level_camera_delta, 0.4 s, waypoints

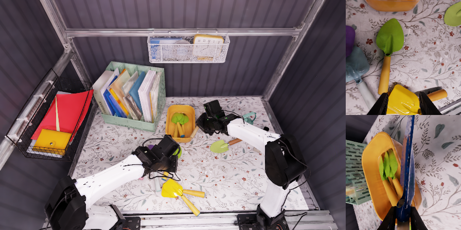R 136 760 551, -32 79 53, 72 56 -40, 17. L -12 756 334, 30 89 35, 95 -24 -21, 42. Camera 883, 0 78 63, 100 1 0

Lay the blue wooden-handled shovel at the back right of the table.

R574509580497565502483 L471536496499514529501
